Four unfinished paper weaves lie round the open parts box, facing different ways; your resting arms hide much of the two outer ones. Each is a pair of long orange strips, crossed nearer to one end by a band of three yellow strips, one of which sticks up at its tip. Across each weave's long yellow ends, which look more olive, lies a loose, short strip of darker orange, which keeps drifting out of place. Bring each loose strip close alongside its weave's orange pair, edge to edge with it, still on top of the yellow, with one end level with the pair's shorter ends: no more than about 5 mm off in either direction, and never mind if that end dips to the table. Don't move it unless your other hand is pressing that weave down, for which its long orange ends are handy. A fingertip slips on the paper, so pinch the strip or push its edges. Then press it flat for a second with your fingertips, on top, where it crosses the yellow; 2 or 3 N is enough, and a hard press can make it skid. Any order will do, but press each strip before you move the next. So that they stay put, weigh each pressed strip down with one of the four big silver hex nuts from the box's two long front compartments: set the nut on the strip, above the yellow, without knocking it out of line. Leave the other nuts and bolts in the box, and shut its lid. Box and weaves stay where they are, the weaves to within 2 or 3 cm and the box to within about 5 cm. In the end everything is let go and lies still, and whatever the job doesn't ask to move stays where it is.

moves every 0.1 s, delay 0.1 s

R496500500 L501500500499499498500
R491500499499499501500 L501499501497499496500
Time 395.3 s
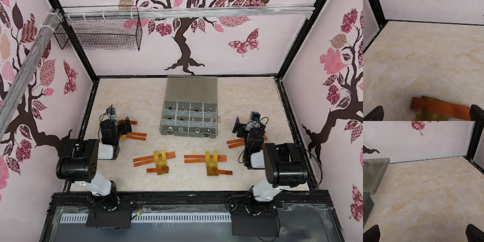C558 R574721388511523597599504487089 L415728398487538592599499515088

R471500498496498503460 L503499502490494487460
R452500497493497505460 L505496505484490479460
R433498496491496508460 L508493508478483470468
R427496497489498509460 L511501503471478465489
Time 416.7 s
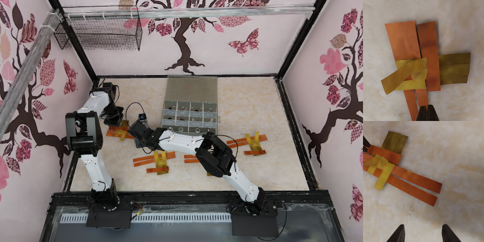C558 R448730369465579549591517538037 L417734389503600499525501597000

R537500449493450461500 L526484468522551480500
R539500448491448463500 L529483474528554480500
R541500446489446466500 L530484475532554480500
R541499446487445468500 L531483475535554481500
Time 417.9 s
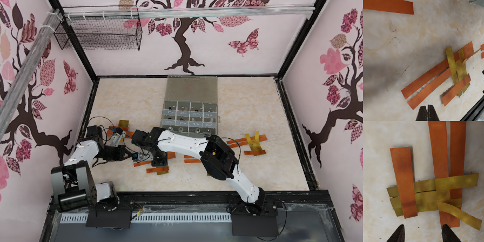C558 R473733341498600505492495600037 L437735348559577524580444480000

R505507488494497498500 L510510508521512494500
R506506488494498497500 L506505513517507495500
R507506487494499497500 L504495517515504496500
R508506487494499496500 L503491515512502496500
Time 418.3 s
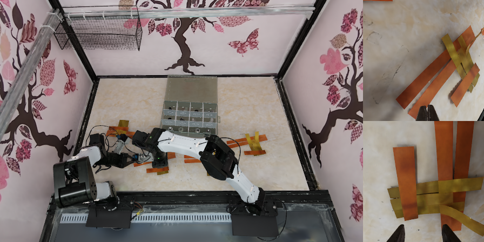C558 R472734340497600505490495599037 L439742346564572526575446463000

R508506489495499496500 L504489512510501496500
R506503491496500497500 L504489509508501495500
R505503494498500497500 L504489507507501495500
R504503497 L505488507506501495500
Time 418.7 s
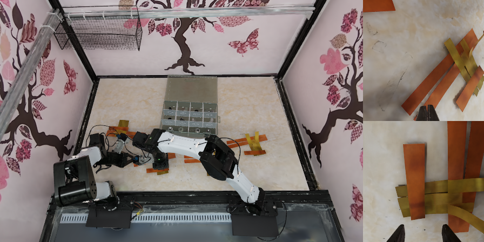C558 R473734338499600501489499599037 L439742348564571528575448460000

R503502499 L504489506505501496500
R502502500 L503491505504501497500
R501502501 L501494504503501498500
L500496504
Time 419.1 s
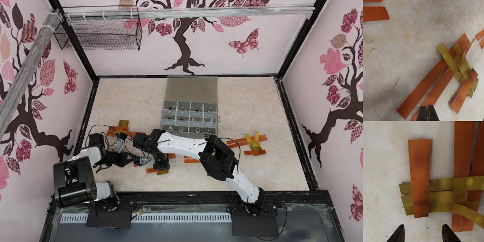C558 R474735337500600500488500599037 L440740348567568530573446458000

L499497503
L499498503
L499499502
hold
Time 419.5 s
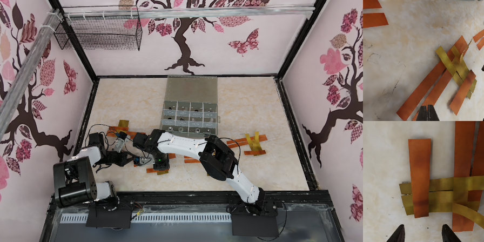C558 R474735337500600500488500599037 L440739349568567531572446457000

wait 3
R499504501 L500506501501500500500
R498507500 L500510502502500499500
R497517499 L500520502
R496527499 L501528499
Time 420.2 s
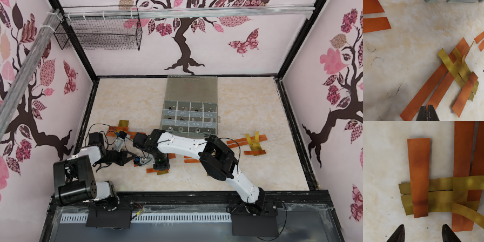C558 R474735337501600500489500599037 L440740351568566532572447456000

R496528499 L499529493498500501500
R495524500 L496525491497499504500
R494515501 L494518492497499506500
R494510502 L494517490495499507500
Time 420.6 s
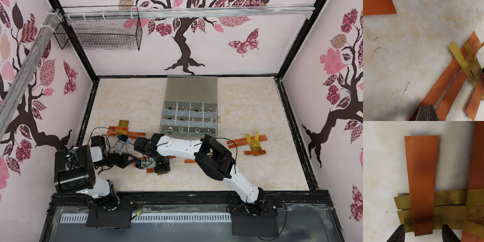C558 R475743337502600500489501599037 L439747350568567531573446457000

R496509501 L495515490495499506500
R498508500 L495515490495499506500
R498507500 L495515490495499506500
R498505500 L495515489495499506500
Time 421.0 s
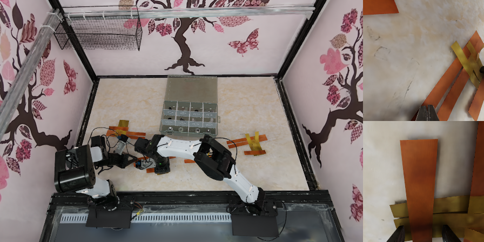C558 R475744337501600500489500599037 L439747350568567531573446457000

R497503500 L495515489495499506500
R497503500 L495515489495499506500
R498503500 L496513489495499505500
R498503500 L496513490494499505500
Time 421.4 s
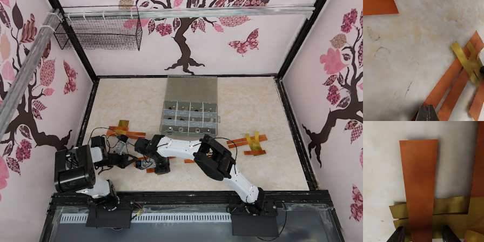C558 R474745337501600500489500599037 L439747350568566532573447457000

R498503500499500500472 L496513490494499505500
R499503500499500500472 L496513490494499505500
R499503499499500500484 L496513489494499505500
R500503499499500500494 L496513489494499505500
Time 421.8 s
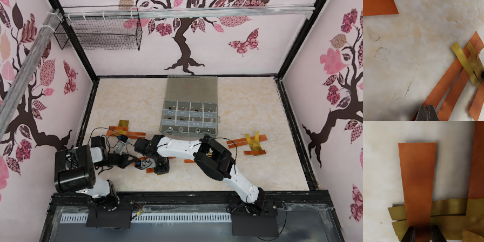C558 R474745337501600501489499599016 L439747350568566532573447456000

R500503499499500500494 L496513489494499505500
R500503499499500500494 L496513489494499505500
R500503499499500500504 L496513489494499505500
R500502499 L496513489494499505500
R500503499 L496513489494499505500
R500502499 L496513489494499505500
R500502499 L496513489494499505500
R500502499 L496513489494499505500
R500502499 L496513489494499505500
R500502499 L496513489494499505500
R500502499 L496513489494499505500
R500502499 L496513489494499505500
R500502499 L496513489494499505500
R500502499 L496513489494499505500
R500502499 L496513489494499505500
R500502499 L496513489494499505500
R500502499 L496513489494499505500
R499500500 L496513489494499505500
R498498500500500501500 L496513489494499505500
R497490501 L496513489494499505500
R497483502501500502500 L496513489494499505500
R497478502 L496513489494499505500
R498473503 L496513489494499505500
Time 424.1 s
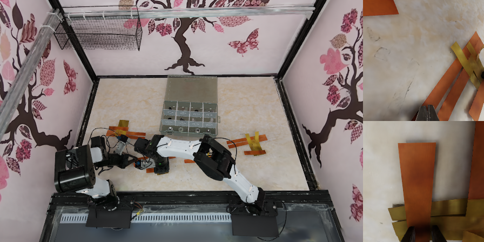C558 R474745337500600500489500599016 L439747350568566532572447456000

R504473509501498501500 L496513489493499505500
R511475516501495501500 L496513490494499505500
R519478523501492500500 L496513490494499505500
R526478530502490500500 L496513490494499506500
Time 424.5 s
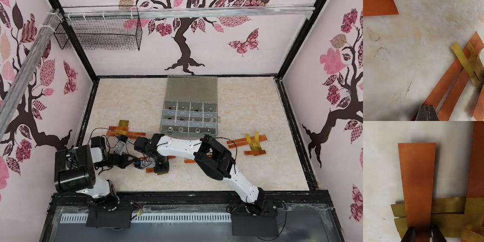C558 R474743338500600499487501599016 L439747350568566532572447456000

R525479527502491500500 L496513489493499505500
R522478521502491500500 L496513489493499505500
R512483513503492501500 L495513490493499506500
R509491507504494501500 L495513490494499506500
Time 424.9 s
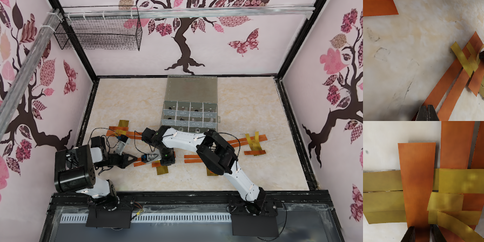C558 R480745345501600496481504598016 L440747350568566532572447456000

R507493505504496501500 L495513490494499506500
R507495505504497500500 L495513490494499506500
R507495505503498499500 L495513490494499506500
R507494505503499499500 L495513490494499506500
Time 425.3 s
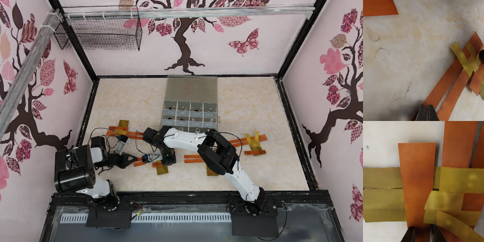C558 R480745346499600497478503598016 L440747350568566532572447456000

R507494505503499499500 L495513490494499506500
R507494505503499499500 L495513490494499506500
R507494505503499499500 L495513490494499506500
R507494505503499498500 L495513490494499506500
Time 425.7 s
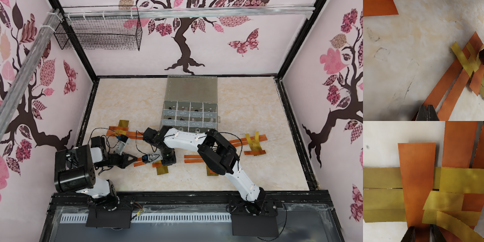C558 R480745346499600497478502597016 L440747350568566532572447456000

R507494505503499498500 L495513490494499506500
R507494505503499498500 L495513490494499506500
R507494505503499498500 L495513490494499506500
R507494505503499498500 L495513490494499506500
R507494505503499498500 L495513490494499506500
R507494505503499498500 L495513490494499506500
R507494505503499498500 L495513490494499506500
R507494505503499498500 L495513490494499506500
R508494506503499498500 L495513490494499506500
R508494507503499498500 L495513490494499506500
R509494507503498498500 L495513490494499506500
R509494507503498498500 L495513490494499506500
R509494507503499498500 L495513490494499506500
R509494507503499498500 L495513490494499506500
R509494507503499498500 L495513490494499506500
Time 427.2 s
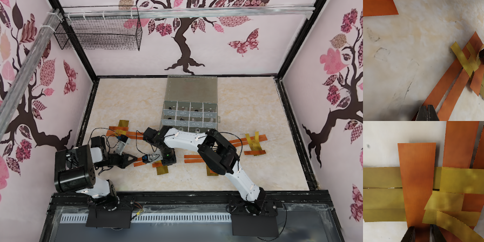C558 R480745346499600497477502597016 L440747350568566532572447456000

R508494506503500498500 L495513490494499506500
R508494506503500498500 L495513490494499506500
R508494506503500498500 L495513490494499506500
R508494506503500498500 L495513490494499506500
R508494506503500498500 L495513490494499506500
R508494506503500498500 L495513490494499506500
R508494505503500498500 L495513490494499506500
R508494505503500498500 L495513490494499506500
R508494505503500498500 L495513490494499506500
R508494506503501498500 L495513490494499506500
R508494506503501498500 L495513490494499506500
R508494506503501498500 L495513490494499506500
R508494507503502498500 L495513490494499506500
R509494507503502498500 L495513490494499506500
R508494507503501498500 L495513490494499506500
R508494507503501498500 L495513490494499506500
R508494507503501498500 L495513490494499506500
R508494507503501498500 L495513490494499506500
R508494507503501498500 L495513490494499506500
R508494507503501498500 L495513490494499506500
R508494507503501498500 L495513490494499506500
R508494507503501498500 L495513490494499506500
R508494506503501498500 L495513490494499506500
R508494506503501498500 L495513490494499506500
R508494505503501498500 L495513490494499506500
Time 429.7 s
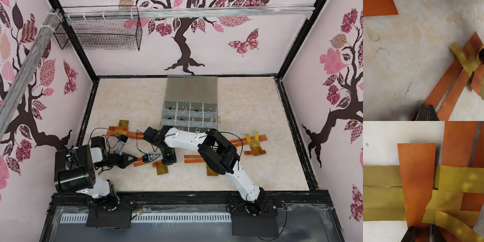C558 R481745346498600497477503597016 L440747350568566532572447456000

R507494505502501498500 L495513490494499506500
R505495503 L495513490494499506500
R503495502 L495513490494499506500
R501495500 L495513490494499506500
